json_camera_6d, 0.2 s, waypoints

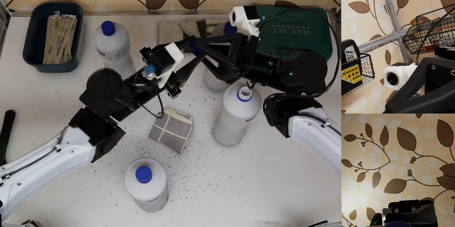R 57 -123 588, -95 -30 -12, -18 19 96, 30. L 45 -120 585, 81 -58 3, 59 81 -4, 29. Camera 854, -1 -40 -92
{"right": {"position": [0.057, -0.123, 0.588], "rotation": [0.264, -0.936, 0.234, -0.182, 0.190, 0.965], "gripper": 0.030}, "left": {"position": [0.045, -0.120, 0.585], "rotation": [-0.001, -0.046, -0.999, 0.585, 0.810, -0.038], "gripper": 0.029}}

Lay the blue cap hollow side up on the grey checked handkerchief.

{"right": {"position": [0.057, -0.123, 0.588], "rotation": [0.265, -0.935, 0.234, -0.182, 0.189, 0.965], "gripper": 0.014}, "left": {"position": [0.045, -0.120, 0.585], "rotation": [-0.001, -0.046, -0.999, 0.585, 0.810, -0.038], "gripper": 0.014}}
